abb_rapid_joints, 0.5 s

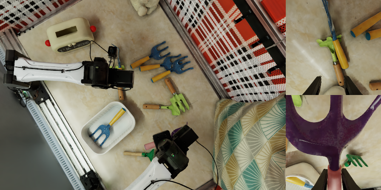R joints 9 121 113 -85 0 22, 392 -241 126, -4 0 -100, -22 -97 1, 21. L joints -34 121 111 -78 -12 -85, 365 104 122, 14 15 -98, 78 -62 1, 35. Camera 401 -72 892, 3 5 -100, 85 -52 0
T_ROB_R: MoveAbsJ [9.2,120.6,113.2,-84.7,-0.3,21.6], vmax, fine, tool0;
T_ROB_R: g_MoveTo 20.8;
T_ROB_L: MoveAbsJ [-33.7,120.5,110.8,-78.5,-11.6,-85.1], vmax, fine, tool0;
T_ROB_L: g_MoveTo 35.2;

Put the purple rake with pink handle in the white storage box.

T_ROB_R: MoveAbsJ [18.2,102.9,95.1,-78.4,-0.1,22.6], vmax, fine, tool0;
T_ROB_R: g_MoveTo 0.0;
T_ROB_L: MoveAbsJ [-24.6,127.6,120.4,-82.6,-14.4,-89.5], vmax, fine, tool0;
T_ROB_L: g_MoveTo 36.5;
